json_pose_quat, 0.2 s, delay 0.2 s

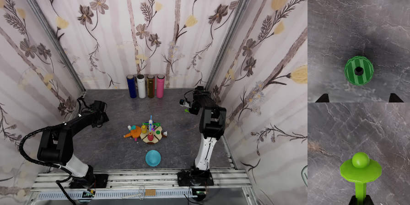R 439 -366 63, 20 2 -98, 87 -47 16, 9. L 367 314 70, 43 26 -87, 52 -86 0, 66. Camera -141 -59 877, 64 -1 -77, -2 -100 0
{"right": {"position": [0.439, -0.366, 0.063], "rotation": [0.043, 0.852, 0.514, 0.089], "gripper": 0.009}, "left": {"position": [0.367, 0.314, 0.070], "rotation": [0.068, -0.931, -0.259, -0.249], "gripper": 0.066}}

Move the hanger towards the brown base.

{"right": {"position": [0.378, -0.356, 0.067], "rotation": [0.042, 0.743, 0.652, 0.143], "gripper": 0.000}, "left": {"rotation": [0.068, -0.931, -0.259, -0.250]}}
